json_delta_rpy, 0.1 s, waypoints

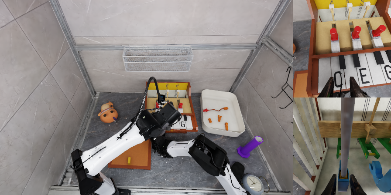R 412 85 77, 98 3 -22, 4 -100 1, 24. L 294 74 303, 72 -6 -69, -8 -100 0, 27. Camera -102 92 877, 67 7 -73, 8 -100 -2

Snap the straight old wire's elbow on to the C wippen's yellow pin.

{"right": {"grip": 0.25}, "left": {"position": {"x": -8.5, "y": 4.1, "z": 4.5}, "rotation": {"roll": 1.0, "pitch": 1.6, "yaw": 6.2}}}
